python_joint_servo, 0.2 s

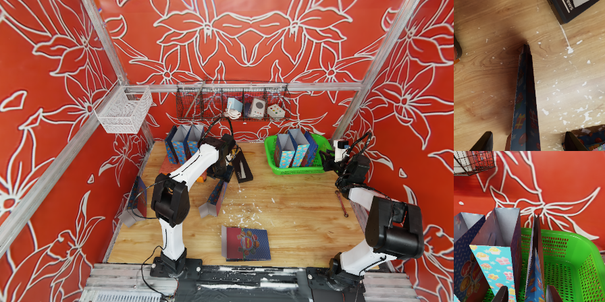R joints -12 93 48 34 -30 -3, 469 -326 212, 95 28 -16, 28 -96 -4, 33. L joints -27 107 98 -76 -1 -8, 336 147 152, 9 -3 -100, -29 -96 0, 58. Camera -151 72 881, 67 6 -74, 7 -100 -2
right.servo_j([-0.214, 1.616, 0.833, 0.589, -0.516, -0.060])
right.gripper.move(0.033)
left.servo_j([-0.465, 1.873, 1.713, -1.320, -0.025, -0.143])
left.gripper.move(0.058)

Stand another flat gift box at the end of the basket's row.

right.gripper.move(0.032)
left.servo_j([-0.455, 1.941, 1.710, -1.333, -0.015, -0.135])
